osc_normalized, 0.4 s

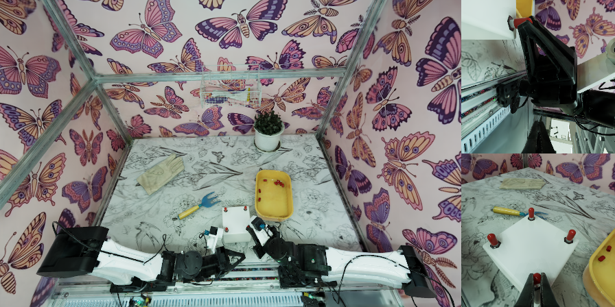R 136 -102 130, 70 61 -38, 67 -74 5, 8. L 37 -65 152, 25 -94 -23, 5 -22 97, 0. Camera -134 -38 874, 65 0 -76, -2 -100 -2

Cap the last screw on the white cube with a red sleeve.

[0.001, -0.008, 0.026, 0.028, -0.004, -0.002, 0.58, 0.000, 0.000, 0.000, 0.000, 0.000, 0.000, 1.00]
